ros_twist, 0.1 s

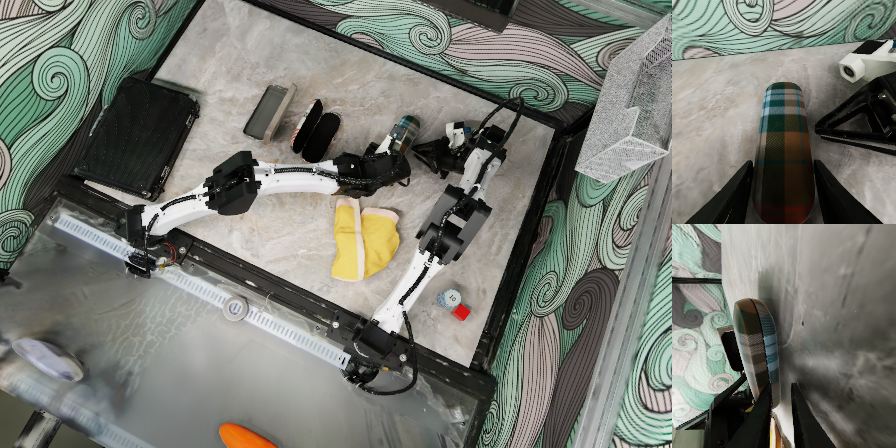R 503 -220 18, 11 84 -53, -10 -52 -85, 19. L 461 -159 34, 79 -8 -60, -11 -99 -2, 59. Camera 6 -217 1010, 22 11 -97, 43 -90 0

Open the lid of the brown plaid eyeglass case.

right_twist: {linear: {x: 0.006, y: 0.029, z: 0.000}, angular: {x: -0.01, y: 0.00, z: -0.02}}
right_gripper: {position: 0.019}
left_twist: {linear: {x: -0.001, y: -0.008, z: -0.002}, angular: {x: 0.04, y: 0.01, z: -0.11}}
left_gripper: {position: 0.042}
